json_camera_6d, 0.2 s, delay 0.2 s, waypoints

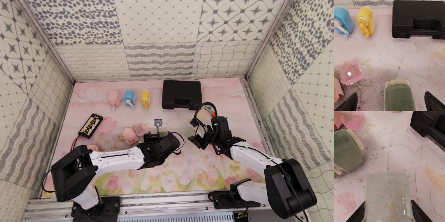R 130 118 898, -60 -3 80, 60 -67 43, 54. L -36 108 861, -1 -40 92, 100 0 1, 84. Camera 906, 0 -55 -84
{"right": {"position": [0.130, 0.118, 0.898], "rotation": [-0.524, -0.738, -0.426, 0.603, -0.674, 0.426], "gripper": 0.054}, "left": {"position": [-0.036, 0.108, 0.861], "rotation": [0.000, -0.916, -0.402, 1.000, -0.003, 0.007], "gripper": 0.084}}

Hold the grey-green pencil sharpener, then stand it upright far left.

{"right": {"position": [0.130, 0.115, 0.874], "rotation": [-0.604, -0.605, -0.518, 0.337, -0.784, 0.522], "gripper": 0.035}, "left": {"position": [-0.021, 0.140, 0.831], "rotation": [0.000, -0.909, -0.416, 0.999, -0.019, 0.041], "gripper": 0.084}}
